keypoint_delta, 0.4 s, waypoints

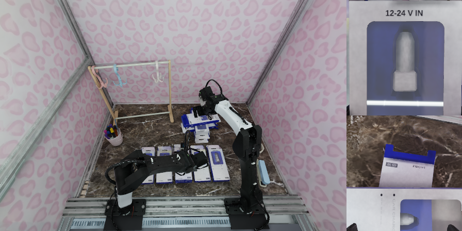R 190 717 621, -9 89 45, 98 -1 20, 97. L 54 822 319, -4 91 42, 100 3 4, 89. Camera 876, 0 77 64, 100 0 0

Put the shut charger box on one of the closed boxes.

R500500500496499498505500500 L500502500499498500508502501
